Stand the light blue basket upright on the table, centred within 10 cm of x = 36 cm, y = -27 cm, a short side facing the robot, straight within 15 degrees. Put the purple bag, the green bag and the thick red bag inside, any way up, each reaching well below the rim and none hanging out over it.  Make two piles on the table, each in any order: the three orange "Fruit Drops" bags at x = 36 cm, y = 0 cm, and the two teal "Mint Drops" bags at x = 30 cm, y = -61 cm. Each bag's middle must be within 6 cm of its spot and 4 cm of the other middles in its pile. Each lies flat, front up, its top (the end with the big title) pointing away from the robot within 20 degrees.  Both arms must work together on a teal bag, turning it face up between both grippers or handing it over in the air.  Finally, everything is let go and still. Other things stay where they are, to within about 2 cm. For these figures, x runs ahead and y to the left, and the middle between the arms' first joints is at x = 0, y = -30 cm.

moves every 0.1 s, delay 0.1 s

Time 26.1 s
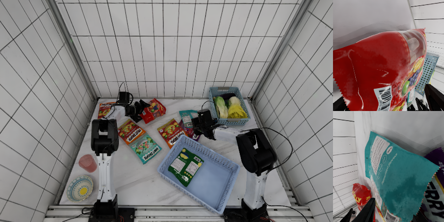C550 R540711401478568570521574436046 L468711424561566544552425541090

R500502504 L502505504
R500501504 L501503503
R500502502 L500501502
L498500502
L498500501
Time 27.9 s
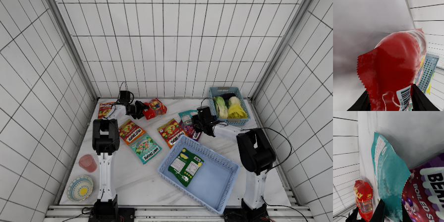C550 R540706402479571567523570433017 L468708426560568543553427543047

R502460497 L502456498503501499460
R500468499505501502490 L504464498504502498460
R499471501506501502490 L504468498505502497460
R498469504507500503490 L505466500507503497490
R498468504508501503490 L505464502508503497490
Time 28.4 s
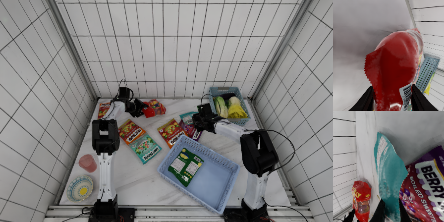C550 R541705401480574564524567430017 L467707425558570540553429547047

R498470505508501503490 L505465503508503497490
R498475505507500503490 L505465503508503497490
R499486505505501502490 L505468503508502497490
R499495505 L504475502506502498490
R499500503 L502488502504501498490
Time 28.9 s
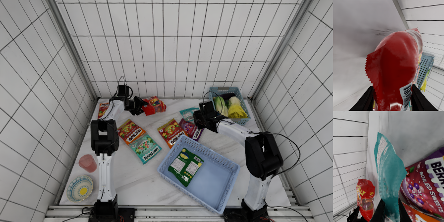C550 R541697401478569569522572434017 L468698425561567544552425541047

R500501503 L501502502
R500501502 L500511501
R500502501 L499513500
R500503501 L499513500
R500503500 L499513499497500501490
